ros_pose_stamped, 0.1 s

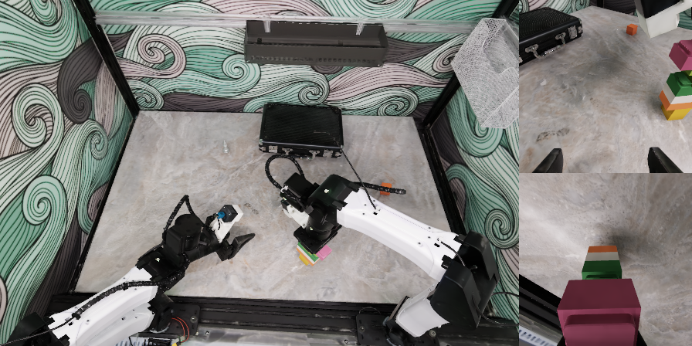R 181 -83 131, 0 -1 -100, 69 -72 0, 31. L 214 99 132, 56 -74 -37, -80 -60 1, 60. Camera -101 34 873, 55 4 -83, 5 -100 -1
right_pose: {position: {x: 0.1809, y: -0.0833, z: 0.1313}, orientation: {x: 0.928, y: 0.371, z: -0.003, w: 0.002}}
right_gripper: {position: 0.0310}
left_pose: {position: {x: 0.2135, y: 0.0988, z: 0.1323}, orientation: {x: 0.742, y: -0.365, z: 0.501, w: 0.254}}
left_gripper: {position: 0.0599}

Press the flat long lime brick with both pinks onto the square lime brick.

right_pose: {position: {x: 0.1765, y: -0.0885, z: 0.1145}, orientation: {x: 0.928, y: 0.371, z: -0.031, w: 0.016}}
right_gripper: {position: 0.0258}
left_pose: {position: {x: 0.2136, y: 0.0988, z: 0.1324}, orientation: {x: 0.742, y: -0.365, z: 0.502, w: 0.254}}
left_gripper: {position: 0.0603}
